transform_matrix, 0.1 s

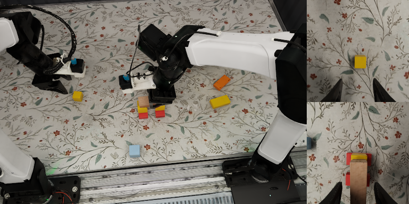R 228 -20 81, -3 32 -95, 100 4 -2, 49. L 304 244 77, -7 -33 -94, -98 18 1, 49. Camera -114 11 708, 46 -5 -88, -10 -100 0
right matrix: -0.028 0.999 -0.032 0.228 0.947 0.037 0.318 -0.020 0.319 -0.021 -0.948 0.081; gripper: 0.049
left matrix: -0.166 -0.984 -0.066 0.304 -0.926 0.178 -0.334 0.244 0.340 0.005 -0.940 0.077; gripper: 0.049

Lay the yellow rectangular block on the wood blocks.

right matrix: -0.035 0.999 -0.030 0.228 0.945 0.043 0.323 -0.019 0.324 -0.016 -0.946 0.118
left matrix: -0.166 -0.984 -0.066 0.304 -0.925 0.178 -0.334 0.244 0.341 0.005 -0.940 0.077
